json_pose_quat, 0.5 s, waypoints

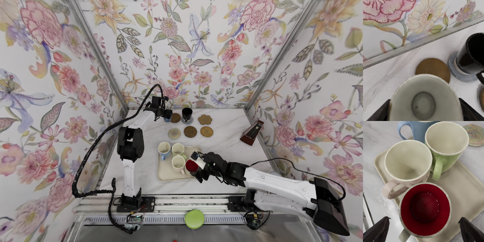R 169 -26 111, 36 58 -73, 84 -54 0, 94. L 583 172 134, 67 -32 -68, -41 -91 2, 80. Camera -62 60 793, 64 0 -77, 0 -100 0
{"right": {"position": [0.169, -0.026, 0.111], "rotation": [0.179, -0.815, -0.448, -0.322], "gripper": 0.094}, "left": {"position": [0.583, 0.172, 0.134], "rotation": [0.092, 0.895, -0.191, 0.392], "gripper": 0.080}}

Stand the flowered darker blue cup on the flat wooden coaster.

{"right": {"gripper": 0.095}, "left": {"position": [0.629, 0.130, 0.145], "rotation": [0.096, 0.880, -0.188, 0.425], "gripper": 0.059}}
